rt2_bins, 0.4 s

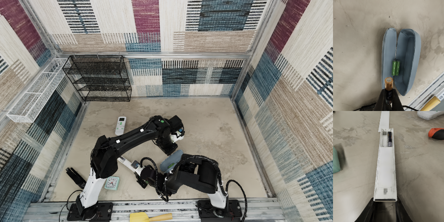R 181 99 13, 49 68 -54, 82 -58 1, 28. L 246 -75 110, -8 -18 -98, -75 -63 18, 9. Camera -114 -61 890, 64 0 -77, -2 -100 -1

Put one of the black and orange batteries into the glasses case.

0 128 128 128 128 128 128 226 126 119 126 126 128 126 246
